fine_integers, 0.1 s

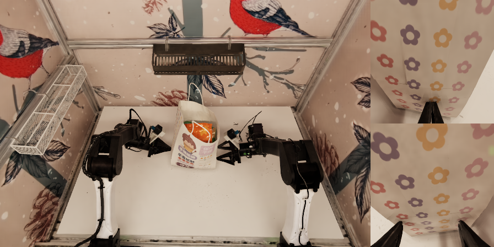R 410 -106 64, 5 94 -33, 96 -13 -23, 72. L 432 132 62, -3 -94 -33, -97 -5 22, 3. Camera -120 22 909, 64 3 -77, 2 -100 -2
40952,-10647,6384,-16257,-11946,-9099,7172,43234,13210,6156,15572,-12611,8649,302

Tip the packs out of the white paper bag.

40903,-8775,10015,-15235,-12653,-9767,7156,42429,10423,9733,14472,-13111,9165,344
